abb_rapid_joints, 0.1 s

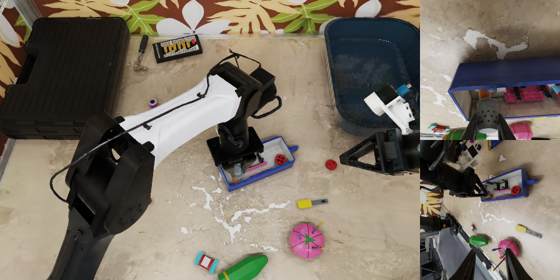R joints -5 81 64 -67 -49 -15, 261 -199 183, 11 75 -65, 26 -66 -71, 35. L joints -41 132 113 -76 13 -60, 294 -3 53, -23 -10 -97, 34 -94 1, 23. Camera 18 24 703, 47 5 -88, 3 -100 -4
T_ROB_R: MoveAbsJ [-5.4,81.0,63.6,-66.9,-49.2,-14.6], vmax, fine, tool0;
T_ROB_R: g_MoveTo 34.7;
T_ROB_L: MoveAbsJ [-41.2,132.2,112.6,-75.9,13.1,-60.5], vmax, fine, tool0;
T_ROB_L: g_MoveTo 22.6;

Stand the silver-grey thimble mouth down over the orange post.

T_ROB_R: g_MoveTo 34.1;
T_ROB_L: MoveAbsJ [-41.4,132.9,111.2,-74.6,13.5,-60.1], vmax, fine, tool0;
T_ROB_L: g_MoveTo 16.1;
